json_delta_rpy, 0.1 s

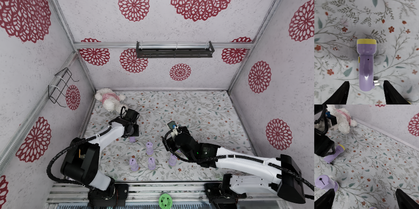R 233 -22 214, 78 40 -48, 52 -85 14, 93. L 316 212 81, 38 2 -92, 6 -100 0, 59. Camera -131 53 888, 64 -1 -77, -1 -100 0

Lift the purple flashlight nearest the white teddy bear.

{"right": {"grip": 1.00}, "left": {"position": {"x": 0.9, "y": -0.1, "z": -2.6}, "rotation": {"roll": 0.0, "pitch": 0.1, "yaw": -0.1}}}
